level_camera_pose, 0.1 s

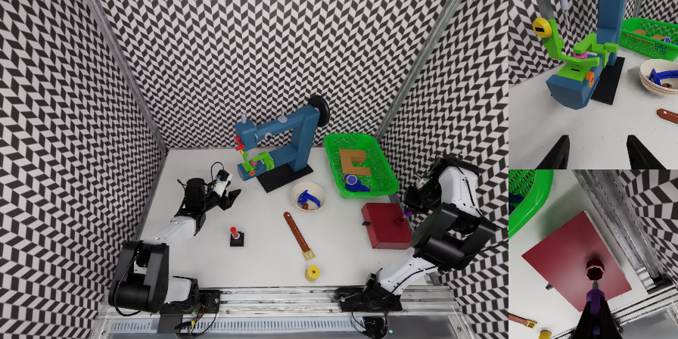R 555 723 382, 2 100 1, 84 -1 -55, 7. L -95 713 484, 63 34 70, 74 1 -67, 53. Camera 884, -1 78 63, 100 2 0
R639681346502600501584499445007 L476678371563534570574501433053

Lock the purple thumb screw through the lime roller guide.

R639679345501600501584500445000 L476678371563535570574501433053
